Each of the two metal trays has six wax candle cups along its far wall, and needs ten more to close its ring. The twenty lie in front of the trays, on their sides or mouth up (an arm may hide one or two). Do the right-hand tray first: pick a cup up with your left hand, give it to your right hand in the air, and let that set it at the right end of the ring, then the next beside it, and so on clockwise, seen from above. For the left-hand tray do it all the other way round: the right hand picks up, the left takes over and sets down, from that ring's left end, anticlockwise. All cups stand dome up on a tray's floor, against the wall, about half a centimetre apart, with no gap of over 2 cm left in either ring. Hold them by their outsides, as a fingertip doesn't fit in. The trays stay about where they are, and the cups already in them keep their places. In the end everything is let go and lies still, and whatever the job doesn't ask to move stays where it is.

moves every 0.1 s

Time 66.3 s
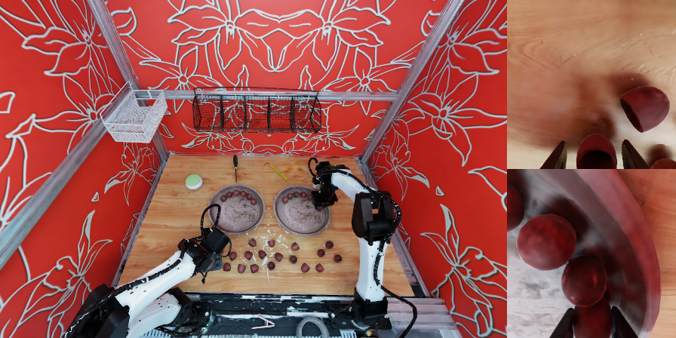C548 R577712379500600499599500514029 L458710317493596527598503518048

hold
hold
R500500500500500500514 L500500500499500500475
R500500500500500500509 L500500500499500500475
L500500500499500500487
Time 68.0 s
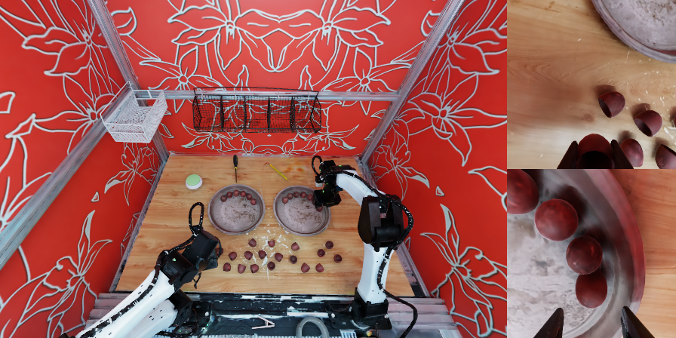C548 R578705377497600506599502514049 L458697318507588546597483518029

R485469498517494514505 L511485500494504488500
R479473494517493517500 L522479505492506483500
R473469492518492518500 L534473510491508480500
R469464494520492519500 L541473512491509479500
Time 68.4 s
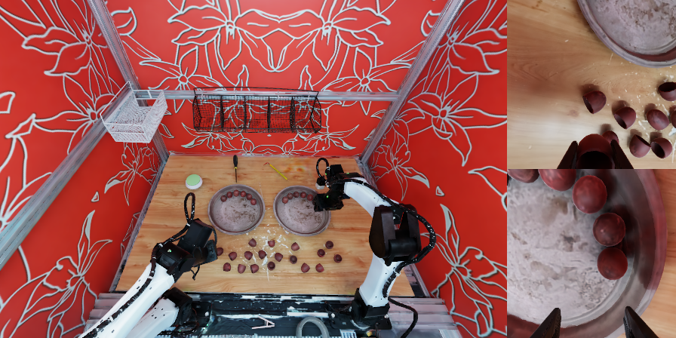C548 R574701370483598514597514518051 L462691321519590539594472520029

R471464497519493517500 L539477509492509481500
R469465495518493516500 L540478510493507482500
R468465493517493516500 L540477511493506482500
R466466490516493516500 L542474514493505481500
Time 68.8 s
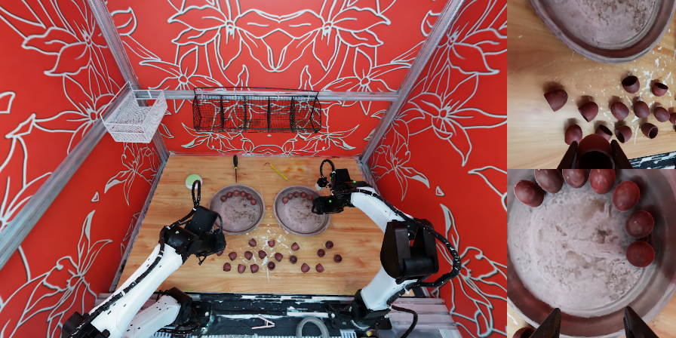C548 R568696365470592524594524524051 L472685325533590529590461518029

R464464488517493516500 L544473515493504481500
R463462487517493517500 L545474514493504480500
R464463487517493517500 L545474514493504481500
R465462487517493517500 L546474515493504480500
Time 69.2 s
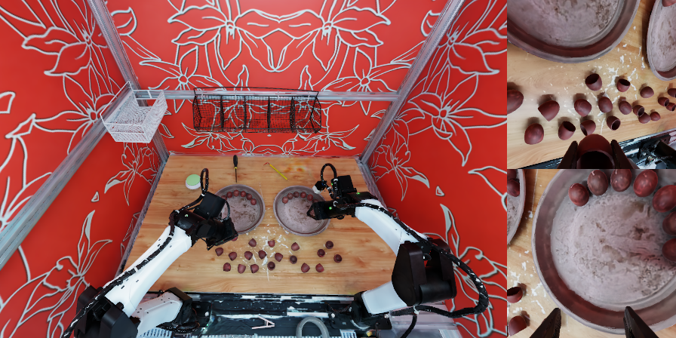C548 R560690359458585532589533531051 L483679331546586521584450521029

R465463487517493517500 L547473516493504479500
R466463487516494517500 L546473516493504479500
R466463487516493518500 L547473516493504478500
R466462487517493519500 L549472516493505477500
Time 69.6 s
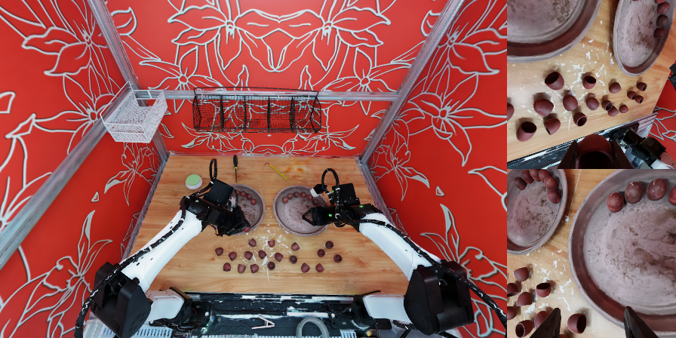C548 R553684353446575538583541539051 L494673336559580513576440525029

R469464489516493517500 L544475514493505479500
R468463488518493519500 L545475514492505477500
R467461488519492521500 L546474514491505475500
R473466491516494517500 L537478510494505479500
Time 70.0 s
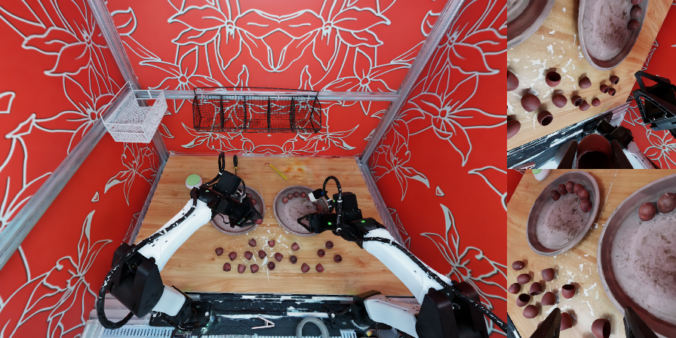C548 R547681347436564542576547545051 L504669341570571506567432529029

R473463493518493518500 L536479509493506477500
R473461493520493520500 L536479508493506475500
R478467494517493517500 L530481507494505479500
R478464494518492518500 L528483507494506477500
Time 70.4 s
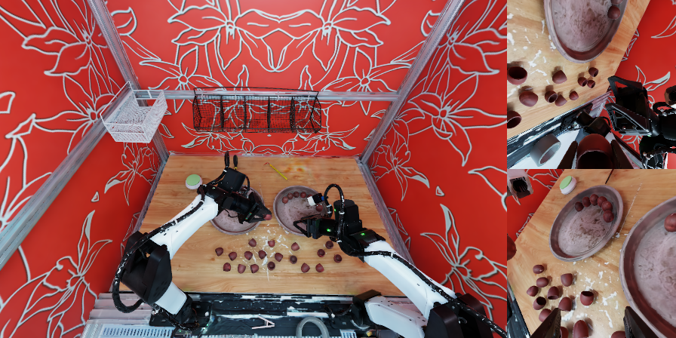C548 R541677344425549545566552553051 L513667344582558499554424535029

R478461497520492520500 L527483506493506475500
R481466495518493517500 L522486504495506479500
R481465495520492518500 L520494501493506478500
R482462497522492520500 L518497499491507477500
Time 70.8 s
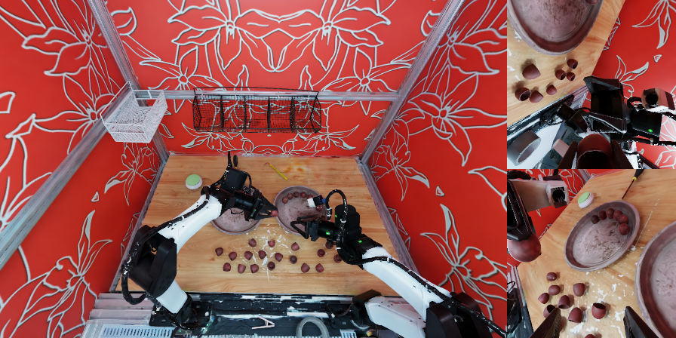C548 R538676343418535546557555560051 L519665346590543494541418540029

R484465497520493517500 L515498498493506480500
R485467498519493516500 L512497499494506481500
R485465499519493516500 L510494498496506481500
R486468497519492516500 L509495497497506481500
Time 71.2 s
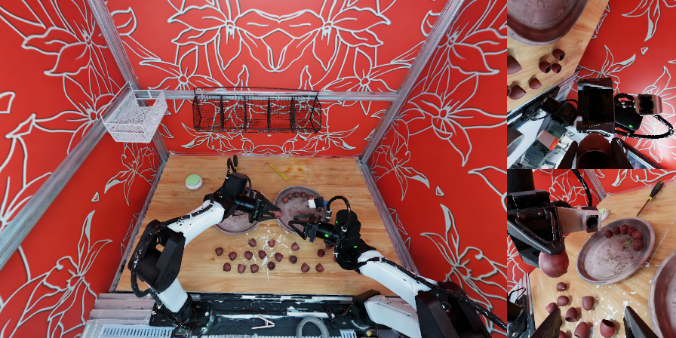C548 R535674343413520546549556567051 L522668346595529489530417547029

R487470496518493515500 L507499497497506483500
R488468496518493514500 L505499497498506485500
R489468496518494513500 L504497496500506487500
R492469495516495510500 L502494496502505489500
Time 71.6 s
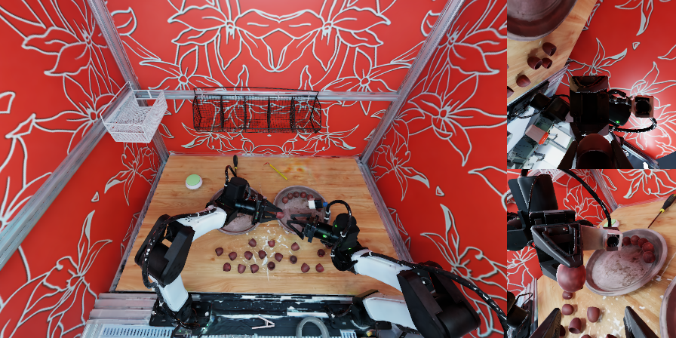C548 R533673343411509544541555573051 L524670347598518487522417551029

R494472494513496507500 L500494495502505492500
R495474494511496506500 L500494494503505494500
R495478494509497504500 L499497494502505496500
R495481494508497504500 L498500494502504497500
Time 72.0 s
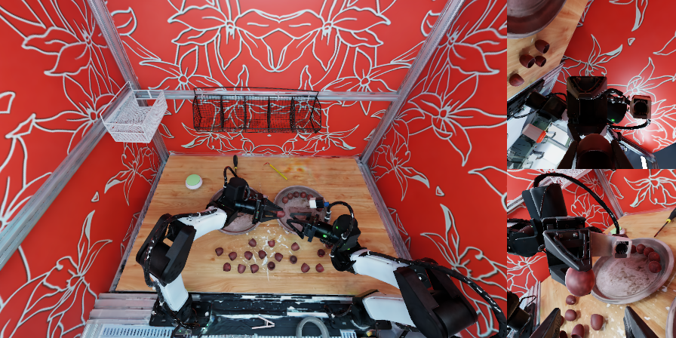C548 R532670343410503543538553576051 L525668347598515487519416551029

R496485495507498503500 L498500494502504497500
R498487497506498502500 L498501495501503497500
R500492498504499501500 L499501497501502498500
R500496499
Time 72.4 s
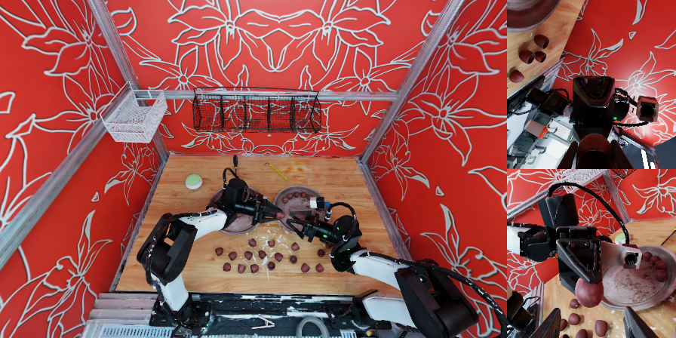C548 R531666342409499541535549580051 L525669346598512484519415549029

hold
hold
hold
hold
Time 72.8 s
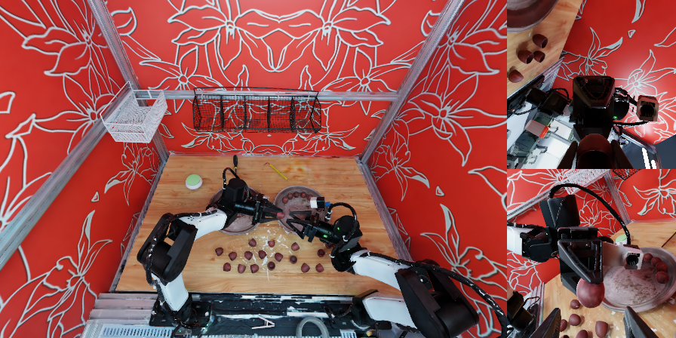C548 R531666342409498541535549580051 L525668346598512483519415549029

hold
R494502503499499499500
R489502505498497499500
R486502506498497499500
R487503508498497499500
R489503506498498499500
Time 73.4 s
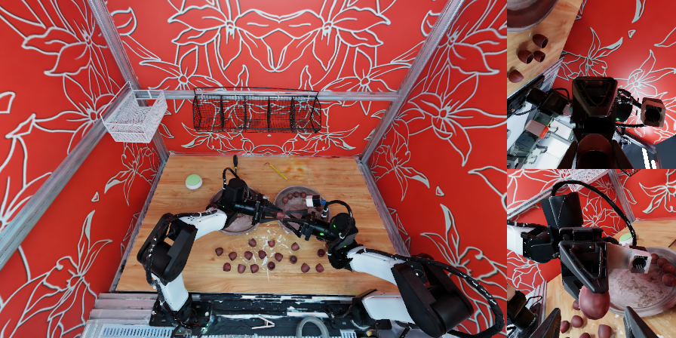C548 R528666342407499538532549581051 L525668346598512483519415549029

R490503506498498499500
R490502505
R490502506498498499490
R490503506498498499490
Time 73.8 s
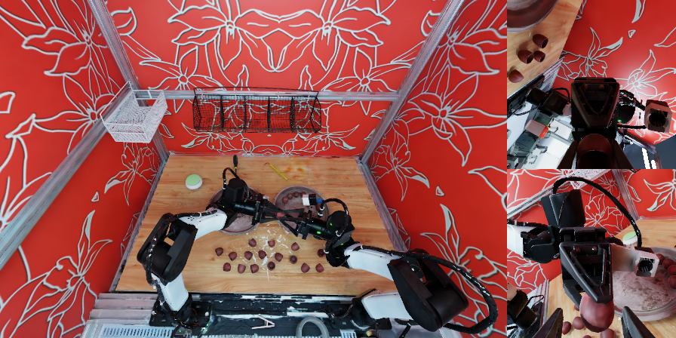C548 R526666343406499535530549582048 L525668346598512483519415549029

R492503506498499499494
R495504505
R497504504
R498504504
R498504504
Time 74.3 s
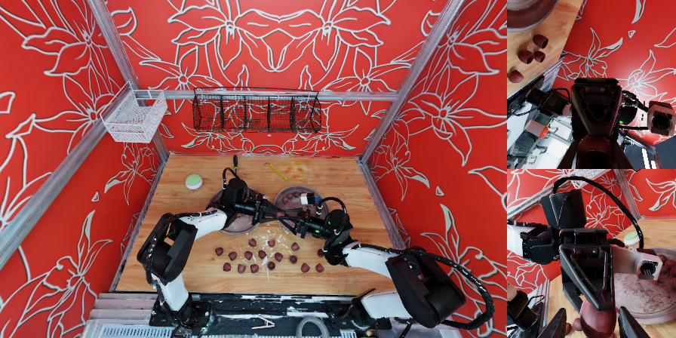C548 R524666343406499534529550582042 L525668346598512484519415549029

R498504504
R498504503
R498502502
hold
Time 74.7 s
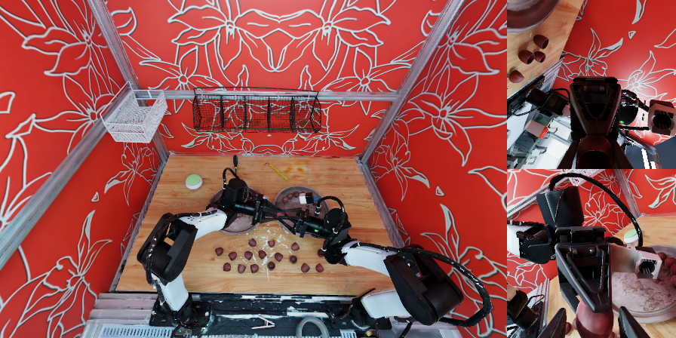C548 R523666344406500534529551581042 L524668346598512484519415549029

hold
R500500501500500500481
R501500501500500500481
R501500500500500500490
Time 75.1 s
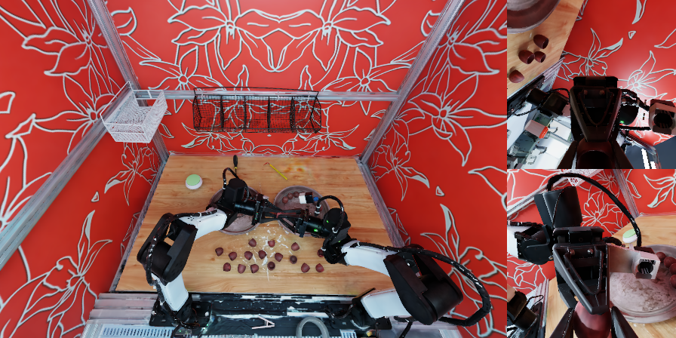C548 R523667344406501534530551581029 L524668346598512484519415549029

R501499500501500500495
R501499500501500500495
R501499500501500500495
R501499500501500500505 L500499499500500500524
L500499500500500500524
